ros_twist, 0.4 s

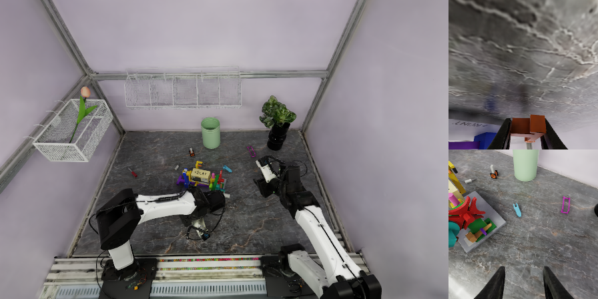R 291 -211 187, 68 41 -61, 52 -86 1, 44. L 195 92 44, 26 33 -91, -60 79 11, 28. Camera -117 -55 878, 63 -1 -77, -2 -100 0

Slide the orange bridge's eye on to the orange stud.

right_twist: {linear: {x: 0.000, y: 0.000, z: 0.000}, angular: {x: 0.00, y: 0.00, z: 0.00}}
right_gripper: {position: 0.043}
left_twist: {linear: {x: 0.000, y: 0.001, z: -0.002}, angular: {x: 0.01, y: 0.00, z: 0.00}}
left_gripper: {position: 0.000}
